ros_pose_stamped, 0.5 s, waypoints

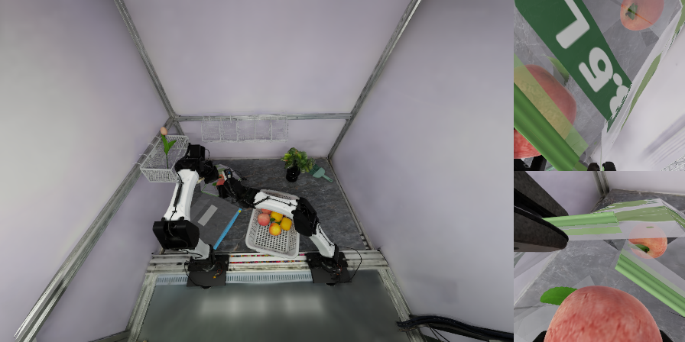R 351 246 197, 65 63 -44, 54 -78 -31, 65. L 378 271 267, 48 -25 -84, 86 34 39, 1. Camera -115 66 884, 64 -2 -77, -2 -100 0
right_pose: {position: {x: 0.3507, y: 0.2459, z: 0.1969}, orientation: {x: -0.830, y: -0.174, z: -0.448, w: 0.282}}
right_gripper: {position: 0.0649}
left_pose: {position: {x: 0.3779, y: 0.2707, z: 0.2672}, orientation: {x: 0.573, y: 0.769, z: 0.046, w: 0.280}}
left_gripper: {position: 0.0012}

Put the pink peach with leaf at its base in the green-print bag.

right_pose: {position: {x: 0.3552, y: 0.2477, z: 0.2044}, orientation: {x: -0.824, y: -0.162, z: -0.461, w: 0.287}}
right_gripper: {position: 0.0519}
left_pose: {position: {x: 0.3779, y: 0.2707, z: 0.2672}, orientation: {x: 0.573, y: 0.769, z: 0.045, w: 0.279}}
left_gripper: {position: 0.0000}
